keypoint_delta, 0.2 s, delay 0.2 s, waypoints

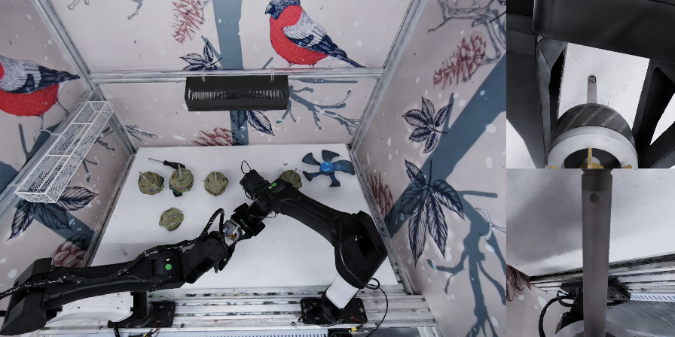R -67 719 324, -61 76 -23, 65 33 -68, 44. L -86 719 303, 44 57 70, 77 17 -62, 42. Camera 880, -1 77 64, 100 1 0

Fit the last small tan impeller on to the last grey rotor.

R501501502527512470469484530 L498497496504499497497498503
